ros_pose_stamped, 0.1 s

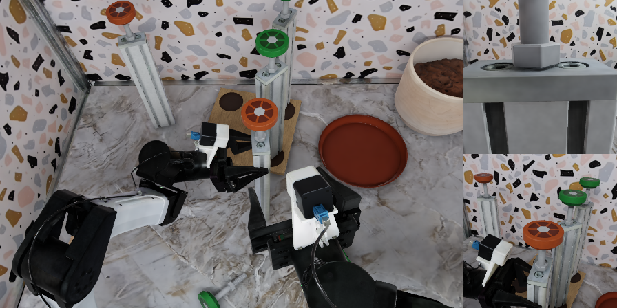R 216 -36 406, 94 32 -11, 32 -95 3, 86. L 356 5 249, 8 -99 15, -100 -8 1, 61. Camera 0 -10 853, 51 10 -85, 6 -100 -8
right_pose: {position: {x: 0.2165, y: -0.0364, z: 0.4055}, orientation: {x: -0.734, y: -0.130, z: -0.659, w: 0.099}}
right_gripper: {position: 0.0861}
left_pose: {position: {x: 0.3564, y: 0.0052, z: 0.2494}, orientation: {x: 0.480, y: -0.440, z: 0.555, w: 0.517}}
left_gripper: {position: 0.0607}

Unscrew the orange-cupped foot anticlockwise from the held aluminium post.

right_gripper: {position: 0.0875}
left_pose: {position: {x: 0.3522, y: 0.0071, z: 0.2454}, orientation: {x: 0.481, y: -0.443, z: 0.553, w: 0.516}}
left_gripper: {position: 0.0200}
